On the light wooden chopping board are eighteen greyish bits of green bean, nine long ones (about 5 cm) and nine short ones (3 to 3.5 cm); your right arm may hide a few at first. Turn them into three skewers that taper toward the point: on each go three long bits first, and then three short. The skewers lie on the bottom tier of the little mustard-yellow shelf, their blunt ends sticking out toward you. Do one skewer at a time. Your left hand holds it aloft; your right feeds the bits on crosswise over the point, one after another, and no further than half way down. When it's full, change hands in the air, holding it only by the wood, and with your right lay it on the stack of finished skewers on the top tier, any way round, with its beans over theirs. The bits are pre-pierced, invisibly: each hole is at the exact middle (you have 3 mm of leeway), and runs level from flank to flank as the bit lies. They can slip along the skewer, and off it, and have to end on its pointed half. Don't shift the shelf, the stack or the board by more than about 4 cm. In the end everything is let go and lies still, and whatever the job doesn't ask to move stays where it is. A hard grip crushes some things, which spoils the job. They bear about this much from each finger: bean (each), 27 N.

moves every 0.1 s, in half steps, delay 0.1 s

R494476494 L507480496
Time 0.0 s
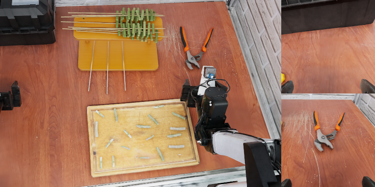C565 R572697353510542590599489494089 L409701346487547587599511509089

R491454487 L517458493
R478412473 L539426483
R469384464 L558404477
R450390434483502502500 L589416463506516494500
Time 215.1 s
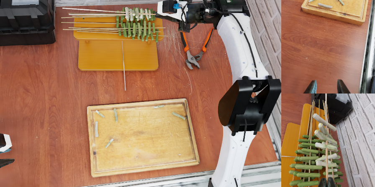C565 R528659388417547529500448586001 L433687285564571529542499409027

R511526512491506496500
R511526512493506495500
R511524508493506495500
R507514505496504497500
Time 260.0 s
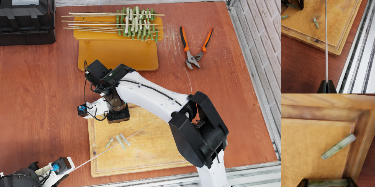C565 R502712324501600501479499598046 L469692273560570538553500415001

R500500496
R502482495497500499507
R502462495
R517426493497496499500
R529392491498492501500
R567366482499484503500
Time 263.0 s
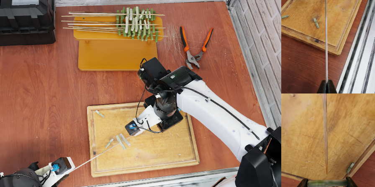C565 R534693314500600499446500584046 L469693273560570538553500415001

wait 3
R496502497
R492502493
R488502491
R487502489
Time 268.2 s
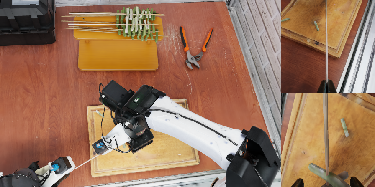C565 R513694300496600496447501585059 L470692273561569539553500415001

R504484507 L494508497
R508472511 L494508497
R514450517 L494506497
R519428522 L495506498
R530426534501514502500 L497504499
R543436538499528498500
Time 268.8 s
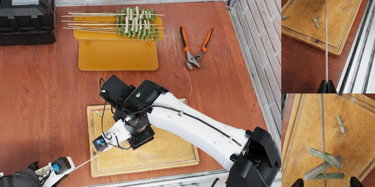C565 R513688303495600497448500585059 L469693273560570538553500415001

R556456545498558496500
R559470550498584496500
R560480556498602496500
R559480563500610496500
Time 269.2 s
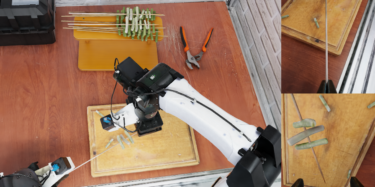C565 R521685311496600497479502598059 L469693273560570538553500415001

R554486566501616497500
R552494567500618496500
R549522560497618495500
R545542558497618495500
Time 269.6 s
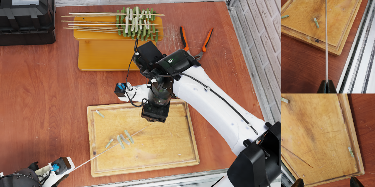C565 R530684320497600499534502594059 L469693273560570538553500415001

R539566554500620496500
R534586550502620495500
R528590546503612496500
R522582549505602497500
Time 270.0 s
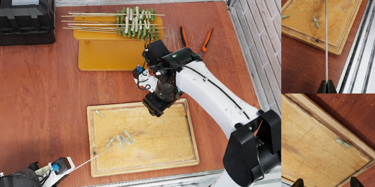C565 R536698326501600496582502557059 L469693273560570538553500415001

R516560546509584500500
R511544542509568500500
R508528532509548500500
R507520526506534499500
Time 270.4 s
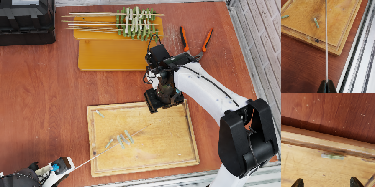C565 R536704329500600497595501532059 L469693273560570538553500415001

R508514519504522500500
R509510516504514498500
R509508513502510499500
R510506510502506499500
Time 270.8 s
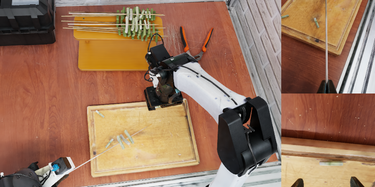C565 R536705330500600498597501525059 L469693273560571538553500415001

R509506509502506499500
R509506509
R507504508
R505504504
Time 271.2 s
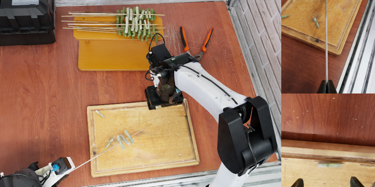C565 R537706331500600499597501523059 L469693273560571538553500415001

R502502504
hold
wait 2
R501512502500502500495
R501524502500504500495
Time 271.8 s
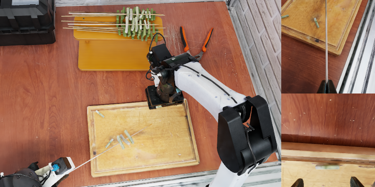C565 R537706332500600499597500522057 L469693273560571538553500415001

R501534502499504498495
R501534502
R498524505
R497514504
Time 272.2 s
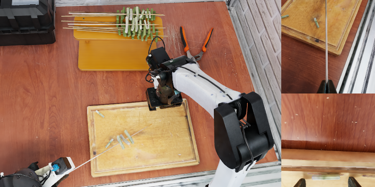C565 R538711332501600498598499521053 L469693273560571538553500415001

R497506504
hold
hold
hold
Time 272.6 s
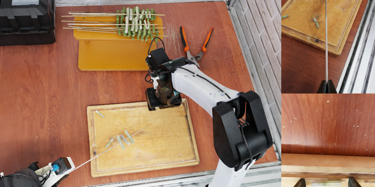C565 R538712332501600499598499520053 L469693273560570538553500415001

R501502497
R501504497
R501504497
R501504497
R501504497
R501504497
R501504497
R501504497
R500504496
R501504497
R501504497500500500495
R500504496500500500495
R500504496500500500494
R502504495498500501494
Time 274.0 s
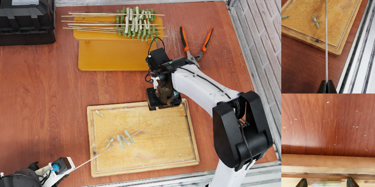C565 R538712332501600500598499520048 L469693273560570538553500415001

R502504495497500499494
R500504496497500499494
R500504496498500501494
R501504497498500501494
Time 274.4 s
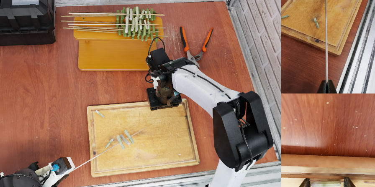C565 R538712333501600500598499520039 L469693273560570538553500415001

R500504496498500501494
R500504496497500499494
R501504497497500499495
R501504497
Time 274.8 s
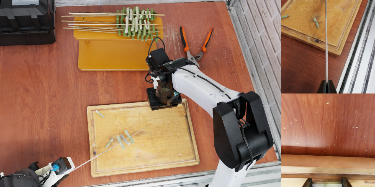C565 R538712333501600500598499520035 L469693273560570538553500415001

R501504497
R500484496497500499507
R500464496
R499438489497492499500
R496414484500484500500
R491408480504456503500
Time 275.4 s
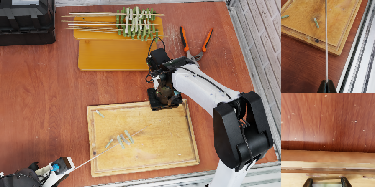C565 R538708331502600497597499523034 L469693273560570538553500415001

R492410473505428504500
R490420465505406504500
R490430460504394503500
R493440463502390504500
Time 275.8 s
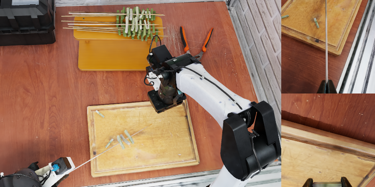C565 R538701327501600498585500553034 L469693273560570538553500415001

R498448462502388504500
R505460468501386502500
R507466471501386502500
R507470476501384502500
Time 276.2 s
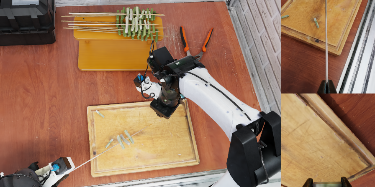C565 R539697323502600498548501588034 L469693273560570538553500415001

R506472478502384504500
R505474479502384504500
R504474482502384504500
R485474472504392503500
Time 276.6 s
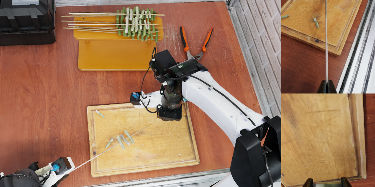C565 R541697320502600498498502600034 L469693273560570538553500415001

R467474464504400503500
R456474460503420505500
R457474467503438505500
R470476475503458505500
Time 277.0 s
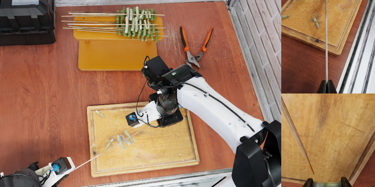C565 R535697315502600498456502590034 L469693273560570538553500415001

R478476480503470505500
R487476489503480505500
R492476493503488505500
R494476494503492505500
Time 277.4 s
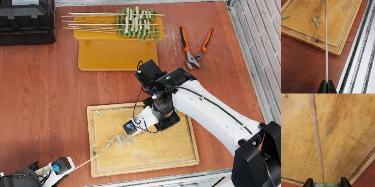C565 R534697314502600498449503586034 L469693273560570538553500415001

R493476495503492505500
R493476495503492505500
R494476494503494505500
R494478494502494504500
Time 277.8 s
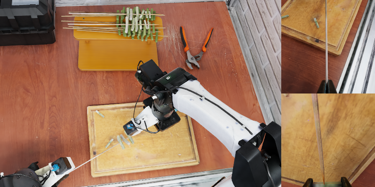C565 R534696314502600499448501585034 L469693273560570538553500415001

R495482496
R495490496
R496494500
R496496500
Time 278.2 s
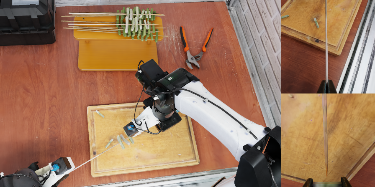C565 R533694313501600500446501584034 L469693273560570538553500415001

hold
hold
hold
hold
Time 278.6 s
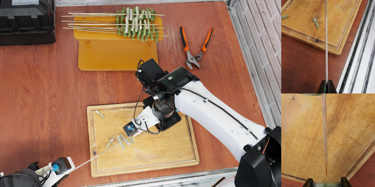C565 R533693313500600500446501584034 L469693273560570538553500415001

hold
R496502497
R492502493
R488502491
R488502491
R488502491
R488502491
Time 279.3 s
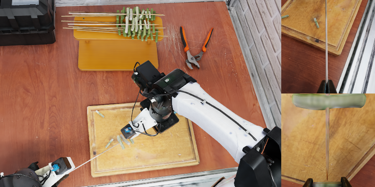C565 R531693312500600500444501583034 L469693273560570538553500415001

R488502491
R488502491500506500500
R485502490500506500500
R483502489499506503500
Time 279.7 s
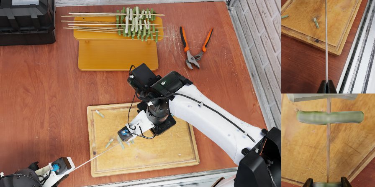C565 R529693310500600500444501583034 L469693273560570538553500415001

R474502485499506503500
R464502481497506504500
R452502474497506506500
R443504470497506506500
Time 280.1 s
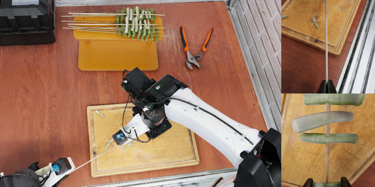C565 R524693307499600500444500583034 L470693273560570537553500415001

R448508471496506505500
R456510478495508503500
R469510489496510502500
R479508495496508502500
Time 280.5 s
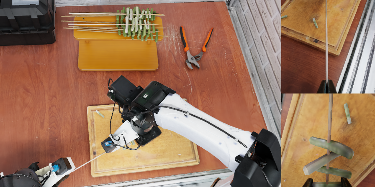C565 R517693302497600498444500583034 L470693273560570537553500415001

R488508500498508501500
R492508502498506501500
R495508503
R495508503
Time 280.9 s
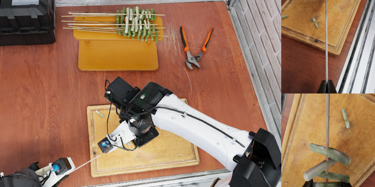C565 R516692302496600497445500584034 L470693273560570537553500415001

R495508503
R495508503
R496506505
R497504504
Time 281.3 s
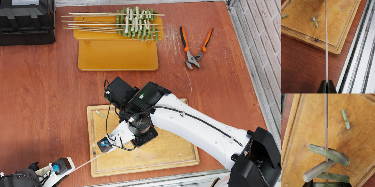C565 R516693302497600496446501584034 L469693273560571537553500415001

R497502504
hold
hold
hold
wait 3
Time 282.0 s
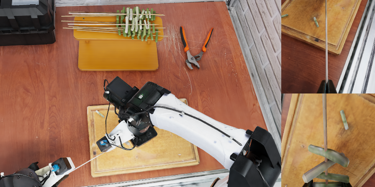C565 R515693302496600497447501585034 L469693273560571538553500415001

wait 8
R500500500500500500518
R500500500500500500518
R502500499500500500511
L496502497
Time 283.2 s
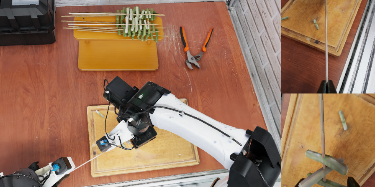C565 R515693302496600497447500585051 L470692273561569538553500415001

L494504497
L494504497
R508490502 L495504498
R513478507 L495504498
R517456511 L495504498
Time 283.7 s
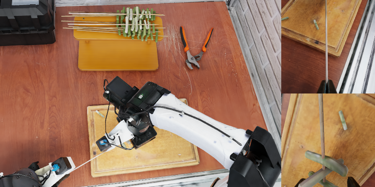C565 R515693302496600497447500585051 L470692273561570538553500415001

R522434515 L496502497
R509432509502512499500 L499500498498506501499
R497442499498524496500 L500498500500514500499
R481462485497554495500 L502498499500526500499
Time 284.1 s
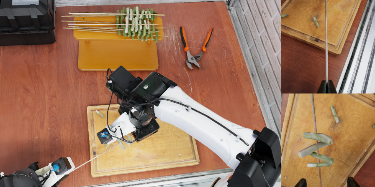C565 R515685306494600499451498587051 L469693274560571537553500415001

R464478481496578493500 L505496493502538499499
R457502476494596489500 L510496485501550497499
R455512479494606489500 L514494479501560497499
R455544484497612490500 L515494478501562497499
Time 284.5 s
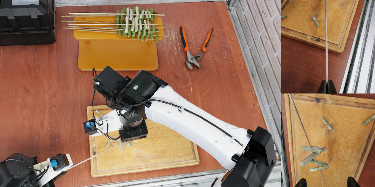C565 R507684302496600498485501599051 L467694275563572529543499410001

R454572486501614493500 L519488476503560496499
R457594492503606494500 L521482475505554493499
R464606497504598495500 L518480479505544493499
R468586504506580499500 L514482483504532491499
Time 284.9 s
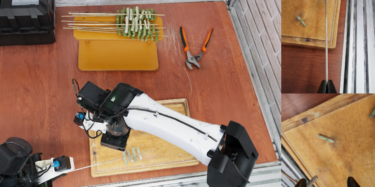C565 R502697299502600497534502594051 L468695274566573515523499403001

R471564509508564502500 L511484487503524494499
R473538510509544504500 L510488490502518495499
R481526508506532503500 L510488493502514495499
R489516504505520502500 L508488493500510496499
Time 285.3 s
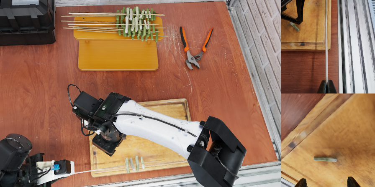C565 R498704299501600498557501582051 L468694273568573511516500401001

R495512503504512500500 L507488496501508493499
R498510501504506498500 L507490496500506496499
R500508500 L504494495
R500508500 L503496496
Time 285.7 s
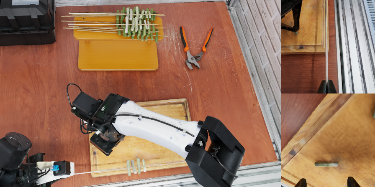C565 R498705299500600499561501580051 L469693272570571509513500401001

R500508500
R500506500
R503504501
hold
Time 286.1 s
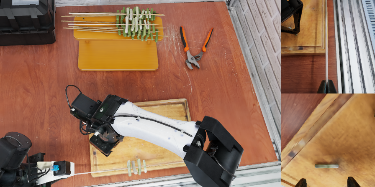C565 R498706299501600499561500579051 L469693272570571509512500401001

hold
hold
hold
R496512502
R495524503
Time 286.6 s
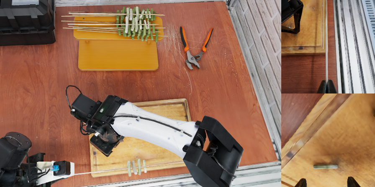C565 R498706299501600500561499579051 L469693272570571509512500401001

R495532503
R496536502
R496526502
R495516503
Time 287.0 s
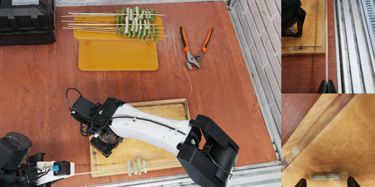C565 R498712299502600499561499579051 L469693272570571509512500401001

R495508503
R496504502
hold
hold
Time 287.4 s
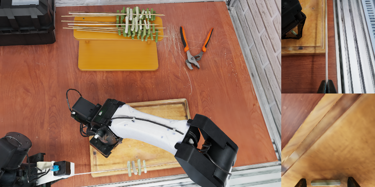C565 R497712300501600500561499579051 L469693272570571509512500401001

hold
R500504500
R500504500
R500504500
R500504500
R500504500
R500504500
R500504500
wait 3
R502504499500500500495
R502504499500500500495
R502504499500500500494
R504504498499500498494
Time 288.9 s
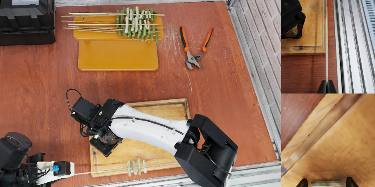C565 R497712300501600500561499579045 L469693272570571509512500401001

R504504498499500498494
R504504498499500498494
R504504498499500498494
R504504498499500498494
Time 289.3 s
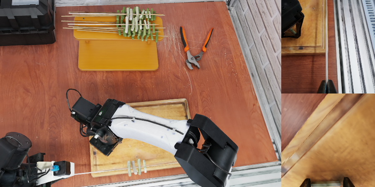C565 R497712300501600500561499579038 L469693272570571509512500401001

R504504498499500498494
R504504498499500498495
R504504498
R504504498
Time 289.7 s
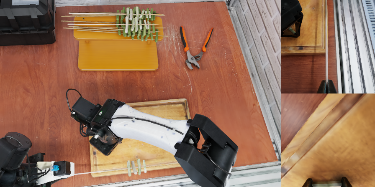C565 R497712300501600500561499579034 L469693272570571509512500401001

R504504498
R504484498499500498507
R504464498
R514440508499492498500 L501500502500492500499
R527418520500486500500 L501502502500486500499
R553416551502460504500 L499502503500474500499
R583418578501438506500 L497506506498464501499
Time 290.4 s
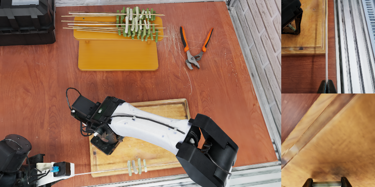C565 R500709301504600498556499583034 L470691271570570512516501401001

R602422595502418508500 L494512510496454502499
R609430596504406507500 L493512517496446502499
R610438588503398505500 L494512522498444501499
R609440584502394504500 L492510527498444501499
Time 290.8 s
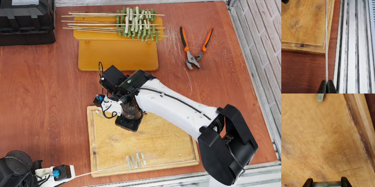C565 R518703318502600498526501597034 L470692269567571522531500405001

R600440559503390505500 L492508532500450500499
R590436540504388507500 L492506532502456499499
R559440484506394506500 L493504529504466498499
R539448438506404506500 L495504523504474498499
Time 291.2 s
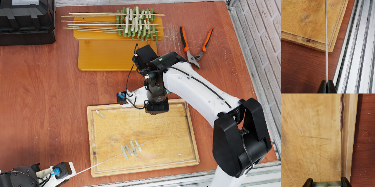C565 R535700325502600497475503597034 L470692271562572533548499412001

R521458421503424505500 L495504521504482498499
R509462438506442506500 L500504516504488498499
R493466463506464506500 L500504513504492498499
R484472475506478506500 L501504511504494498499
